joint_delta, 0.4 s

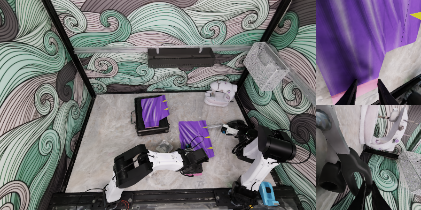R joints -23 111 22 78 -11 -100, 395 -438 82, 96 -21 -17, 19 10 98, 10. L joints -71 114 72 -22 1 -73, 140 -129 22, 12 -42 -90, -2 -91 42, 37. Camera -116 75 884, 64 -1 -77, -2 -100 -1

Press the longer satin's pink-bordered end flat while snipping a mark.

R498518491449505511490 L500509492500514503499
